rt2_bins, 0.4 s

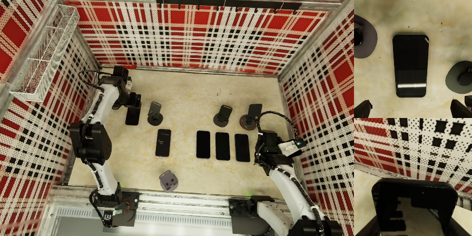R 243 -437 139, 31 -83 -46, -94 -35 0, 72. L 438 303 113, 18 -1 -98, 0 -100 1, 94. Camera 5 40 915, 42 2 -91, 6 -100 1

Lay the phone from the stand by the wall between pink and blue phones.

0 129 123 158 130 132 132 128 128 128 128 128 128 128 1
